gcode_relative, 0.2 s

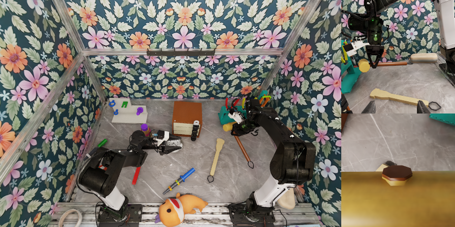R 369 -285 126, 21 24 -95, 38 -91 -14, 17. L 254 34 220, -2 -100 6, -99 1 -16, 42. Camera -119 66 889, 64 1 -77, 0 -100 -1

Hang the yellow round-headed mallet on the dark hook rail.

T1 G91 G1 X-8.4 Y16.0 Z11.7 A6.7 B-1.5 C-4.0 S0.0
T2 G91 G1 X-6.0 Y-2.6 Z2.0 A-0.2 B-7.8 C0.3 S42.6
